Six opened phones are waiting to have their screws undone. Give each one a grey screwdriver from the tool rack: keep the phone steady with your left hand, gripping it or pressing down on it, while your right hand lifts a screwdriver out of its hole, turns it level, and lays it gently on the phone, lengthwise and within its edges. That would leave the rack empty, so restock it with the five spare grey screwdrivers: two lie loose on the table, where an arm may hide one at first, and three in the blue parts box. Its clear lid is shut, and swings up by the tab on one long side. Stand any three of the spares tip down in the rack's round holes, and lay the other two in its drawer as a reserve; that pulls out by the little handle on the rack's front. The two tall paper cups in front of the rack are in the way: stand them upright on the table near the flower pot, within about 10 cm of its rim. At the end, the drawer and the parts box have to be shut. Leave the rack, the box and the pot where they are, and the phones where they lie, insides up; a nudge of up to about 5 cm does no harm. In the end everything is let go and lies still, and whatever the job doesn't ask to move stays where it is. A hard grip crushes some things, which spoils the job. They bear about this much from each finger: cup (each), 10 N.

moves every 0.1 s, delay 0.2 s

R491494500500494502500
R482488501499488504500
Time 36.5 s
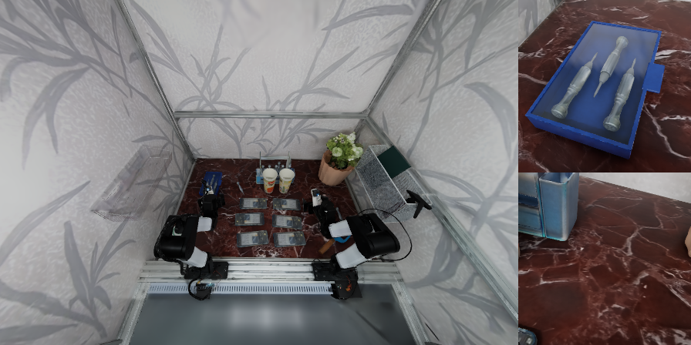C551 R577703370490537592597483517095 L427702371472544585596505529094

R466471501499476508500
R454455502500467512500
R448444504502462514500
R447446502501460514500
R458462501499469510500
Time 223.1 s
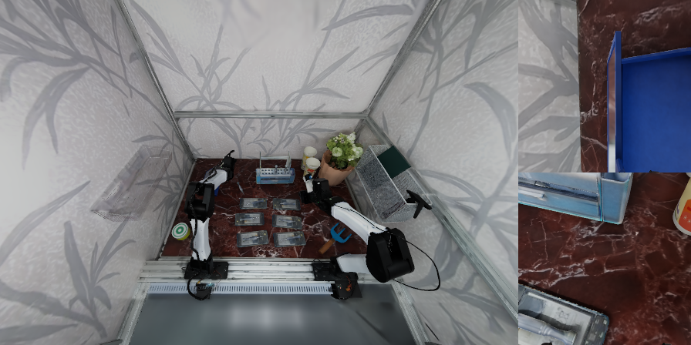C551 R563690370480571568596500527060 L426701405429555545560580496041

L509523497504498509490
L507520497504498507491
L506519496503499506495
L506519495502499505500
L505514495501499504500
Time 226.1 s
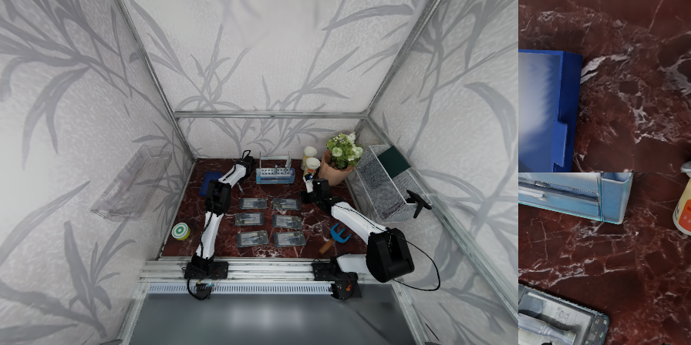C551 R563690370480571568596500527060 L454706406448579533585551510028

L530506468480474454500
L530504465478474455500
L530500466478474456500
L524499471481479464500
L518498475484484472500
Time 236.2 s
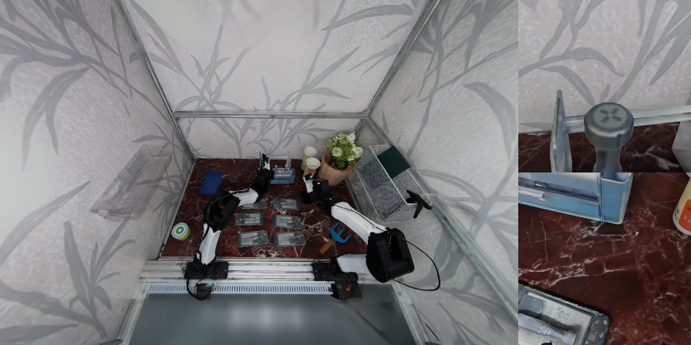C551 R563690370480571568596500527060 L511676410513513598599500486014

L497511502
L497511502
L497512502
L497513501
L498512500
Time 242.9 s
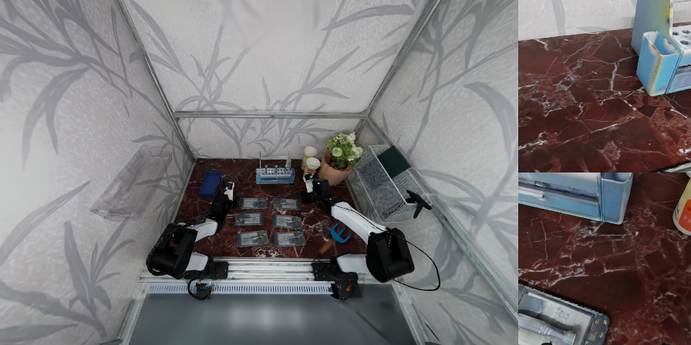C551 R563690370480571568596500527060 L464691370523536590597500475058

L501492499
L501491499
L501491499
L500492499
L501496500
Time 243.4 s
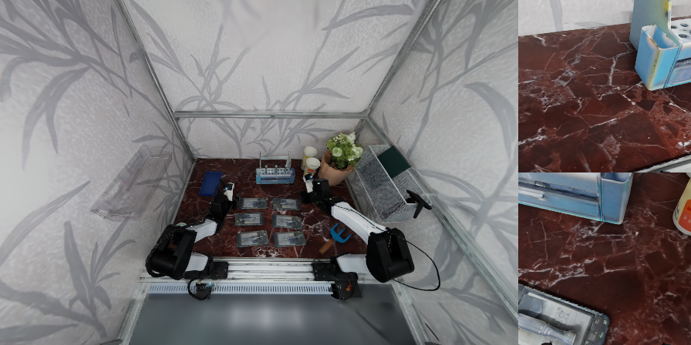C551 R563690370480571568596500527060 L464690369524536590597500474058

hold
hold
hold
hold
hold
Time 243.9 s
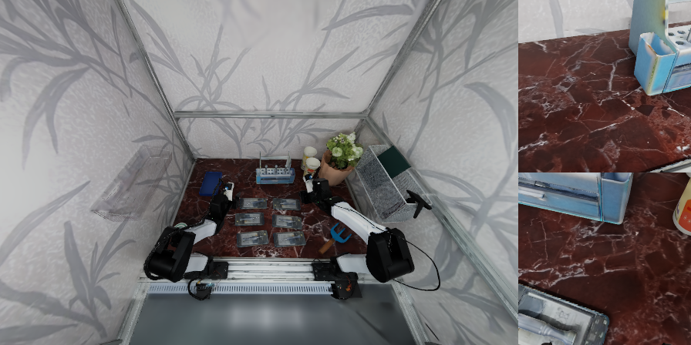C551 R563690370480571568596500527060 L464689369525535590596500474058

hold
hold
hold
hold
hold
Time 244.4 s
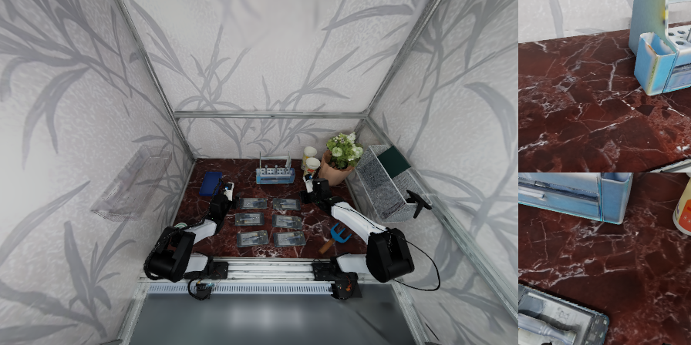C551 R563690370480571568596500527060 L464689369525535590596500474058

hold
hold
hold
hold
hold
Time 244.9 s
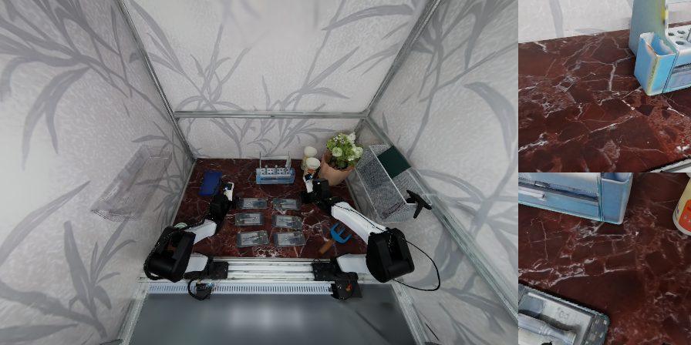C551 R563690370480571568596500527060 L464689369525535590596500474058

done
